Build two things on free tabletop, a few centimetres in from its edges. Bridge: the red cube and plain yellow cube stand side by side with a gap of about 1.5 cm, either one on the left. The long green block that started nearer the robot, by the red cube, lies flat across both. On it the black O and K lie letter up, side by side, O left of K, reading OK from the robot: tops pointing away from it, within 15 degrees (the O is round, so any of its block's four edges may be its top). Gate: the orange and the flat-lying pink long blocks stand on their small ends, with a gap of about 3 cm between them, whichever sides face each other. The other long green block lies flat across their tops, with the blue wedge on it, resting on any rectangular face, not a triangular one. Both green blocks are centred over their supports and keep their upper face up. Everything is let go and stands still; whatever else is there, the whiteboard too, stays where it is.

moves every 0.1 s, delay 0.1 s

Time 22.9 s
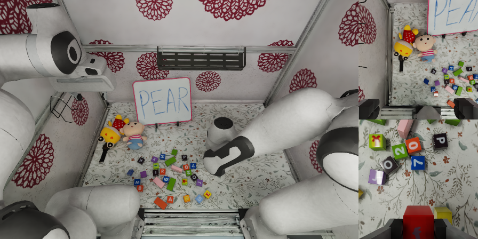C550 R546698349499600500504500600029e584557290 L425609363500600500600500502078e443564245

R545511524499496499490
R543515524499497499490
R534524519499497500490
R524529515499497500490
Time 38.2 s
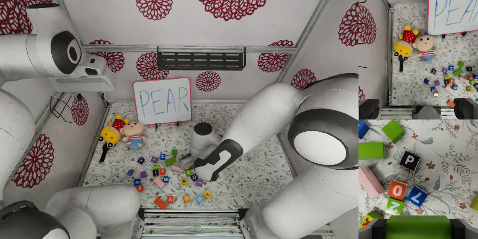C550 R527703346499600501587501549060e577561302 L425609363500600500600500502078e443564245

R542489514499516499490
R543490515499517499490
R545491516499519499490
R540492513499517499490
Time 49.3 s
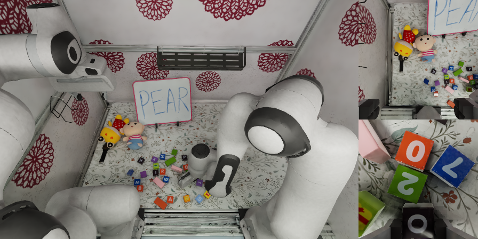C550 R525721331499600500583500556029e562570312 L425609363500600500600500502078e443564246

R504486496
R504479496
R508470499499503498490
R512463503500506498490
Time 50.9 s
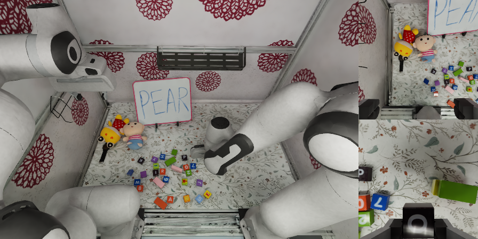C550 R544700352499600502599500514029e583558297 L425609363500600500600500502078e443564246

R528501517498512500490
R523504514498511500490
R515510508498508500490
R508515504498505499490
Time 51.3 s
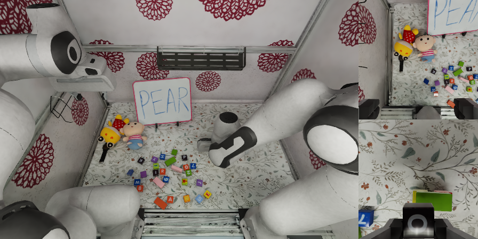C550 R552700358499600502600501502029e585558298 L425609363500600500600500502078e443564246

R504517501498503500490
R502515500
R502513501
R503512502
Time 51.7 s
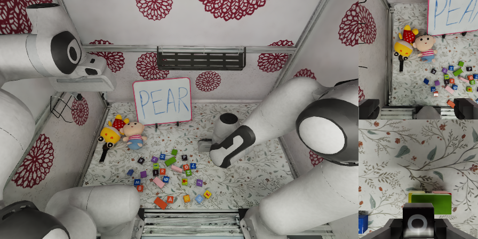C550 R552703358500600501600500499029e584560302 L425609363500600500600500502078e443564246

R503511502
R503511501
R503510501
R503508501
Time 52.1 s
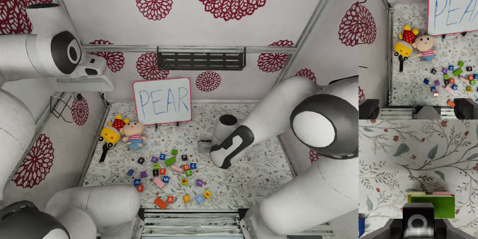C550 R552706358499600501600501499029e584561305 L425609363500600500600500502078e443564246

R503507501
R502505501
R502504501
R502503501
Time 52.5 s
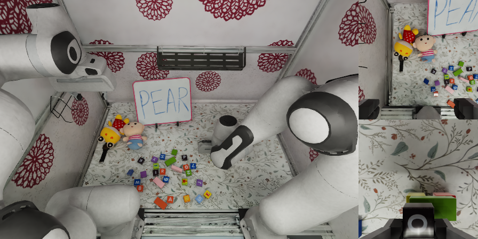C550 R553707358499600501600501499029e583561307 L425609363500600500600500502078e443564246

R502502500
R502502500
R502502500
R502501500
hold
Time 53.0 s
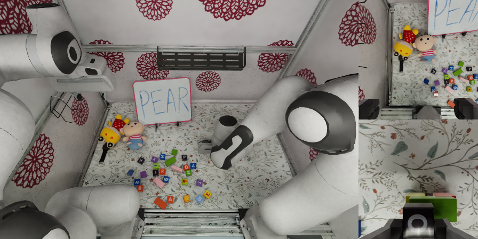C550 R553708358499600500600501499029e583561308 L425609363500600500600500502078e443564246

hold
hold
hold
hold
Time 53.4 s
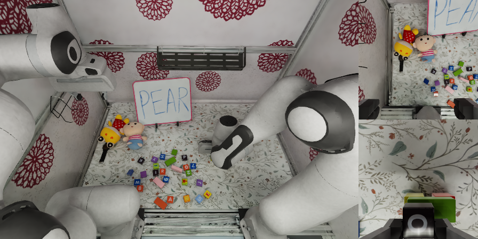C550 R553708359499600500600501498029e583562308 L425609363500600500600500502078e443564246

hold
R499501501
R498503502
R498504502
R498506501
R499505501
R500503501
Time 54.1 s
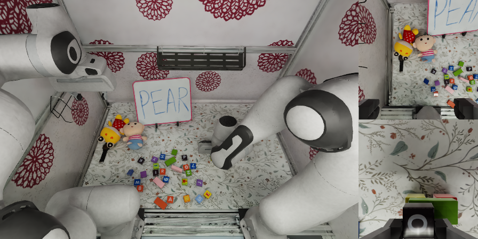C550 R553709359499600500600501499029e583562309 L425609363500600500600500502078e443564246

R499502501
hold
hold
hold
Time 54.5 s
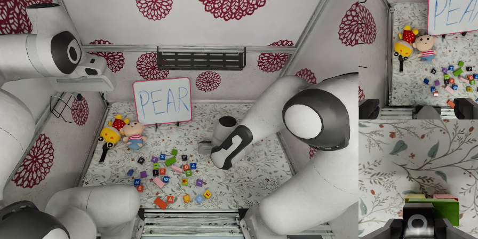C550 R553709359499600500600501499029e583562310 L425609363501600500600500502078e443564246

hold
hold
hold
hold
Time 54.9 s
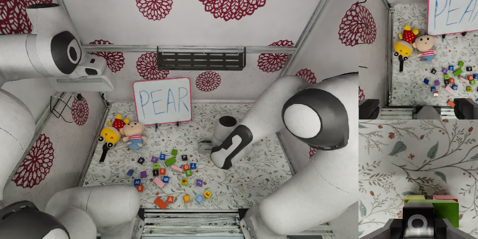C550 R553709359499600500600501498029e583562310 L425609363501600500600500502078e443564246

hold
hold
hold
hold
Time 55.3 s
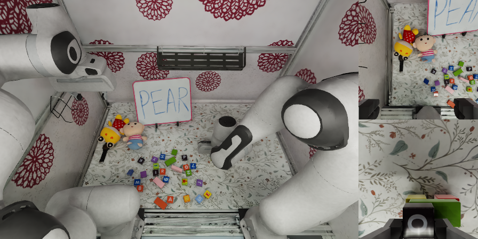C550 R553709359499600500600501498029e583562310 L425609363501600500600500502078e443564246

R501500500500501500531
R501500500500500500531
R500500500500500500524
hold
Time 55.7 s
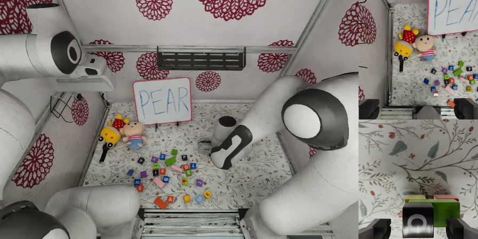C550 R553709359499600500600501498059e583562310 L425609363501600500600500502078e443564246

hold
hold
hold
hold
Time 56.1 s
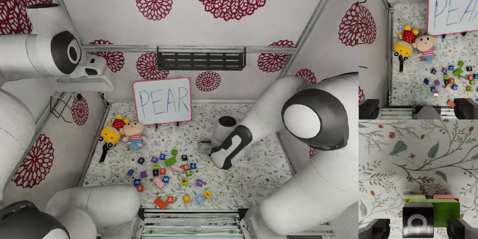C550 R553709359500600500600500498059e583562310 L425609363501600500600500502078e443564246

hold
R502497497499500499500
R505493494
R505486494
R505478494
R498471491497497499500
R492466488495493499500
R480470483492489499500
R469475480490486499500
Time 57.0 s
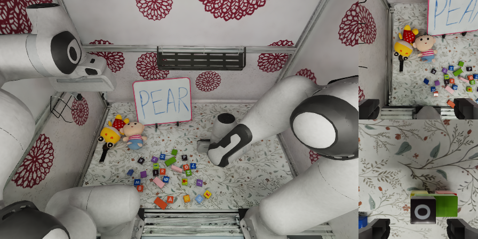C550 R551704358501600497600499500059e583560304 L425609363501600500600500502078e443564246

R472483482491488500500
R467489482490488500482
R465493482489487500482
R461495482489486500493
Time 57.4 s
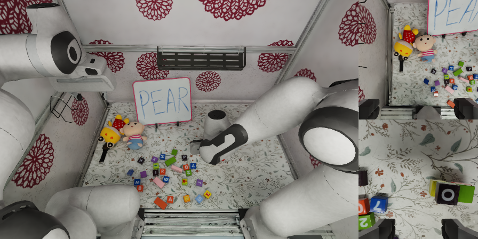C550 R541700353503600491599498512040e582559299 L425609363501600500600500502078e443564246

R456498481488485499509
R453501480487484499500
R453502480486484499500
R452504481486484498500
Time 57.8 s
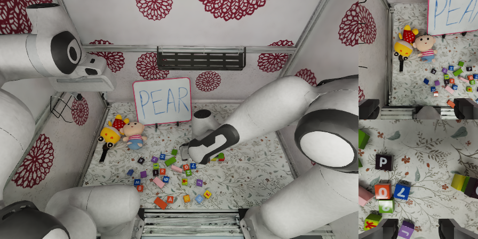C550 R529698348507598483597498525042e579560301 L425609363501600500600500502078e443564246

R452505482486484497500
R452505483486484497500
R453506483486483496500
R453506483486482495500
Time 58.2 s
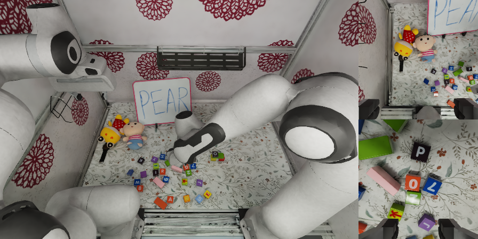C550 R515699342513596474592498539041e573563307 L425609363501600500600500502078e443564246

R455507483487482495500
R454507483487482495500
R454508482487483494500
R454508483487483494500
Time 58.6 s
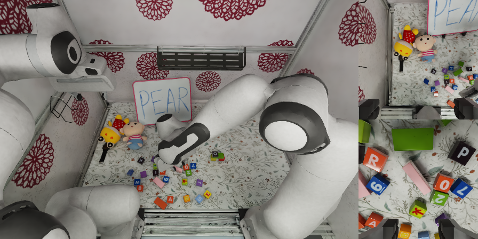C550 R503701337522592468585498553041e565569314 L425609363501600500600500502078e443564246

R453509483487483493500
R453510483488483493500
R453510483488483492500
R456513485489484492500
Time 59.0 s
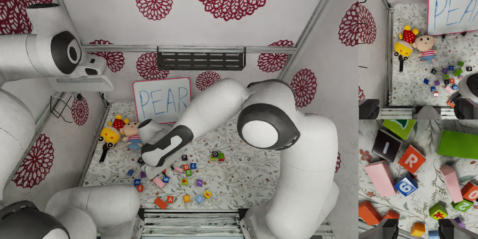C550 R490704331534587464576498565041e556578320 L425609363501600500600500502078e443564246

R461513487489486493500
R467513490490488494500
R477508495492491496500
R485509499493493497500
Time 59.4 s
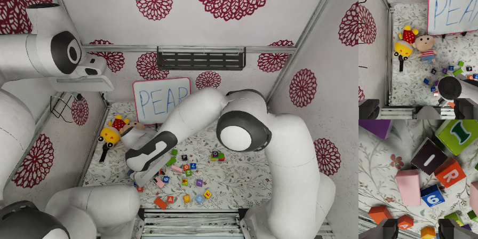C550 R479709326545581463567497574041e545589324 L425609363501600500600500502078e443564246

R492508501494494499500
R495507501495495499500
R497505501495496499500
R497503500496496499500
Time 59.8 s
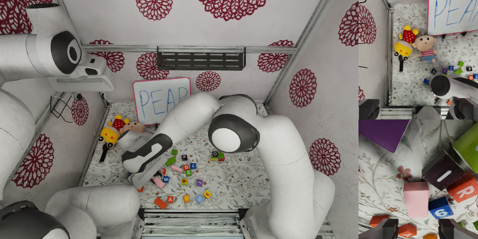C550 R477713327546580463565497576041e542593325 L425609363501600500600500502078e443564246

R498502501496496500500
R498501501497496500500
R498501500497496500500
R498501500497497501500
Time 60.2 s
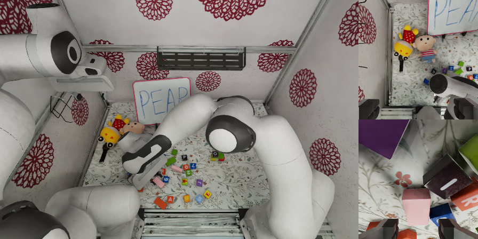C550 R477716327547580462565497576041e541595326 L425609363501600500600500502078e443564246

R498500500497497501500
R497499501497497501500
R497498501497497501500
R496497501497497501500
